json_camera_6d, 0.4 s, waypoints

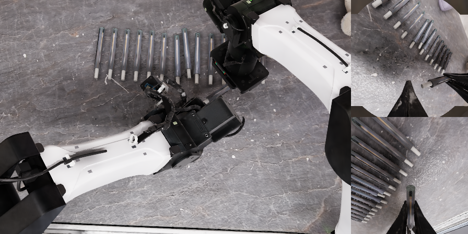R 120 -72 831, 0 34 94, 58 76 -28, 13. L 29 -4 819, 7 -27 96, 73 -64 -23, 0. Camera 838, 0 -33 -94
{"right": {"position": [0.120, -0.072, 0.831], "rotation": [0.811, -0.549, 0.200, 0.585, 0.762, -0.278], "gripper": 0.013}, "left": {"position": [0.029, -0.004, 0.819], "rotation": [-0.677, -0.720, -0.153, 0.733, -0.640, -0.231], "gripper": 0.000}}

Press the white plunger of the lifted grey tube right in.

{"right": {"position": [0.120, -0.071, 0.831], "rotation": [0.808, -0.554, 0.199, 0.589, 0.759, -0.277], "gripper": 0.000}, "left": {"position": [0.060, -0.026, 0.826], "rotation": [-0.679, -0.718, -0.150, 0.730, -0.642, -0.232], "gripper": 0.000}}
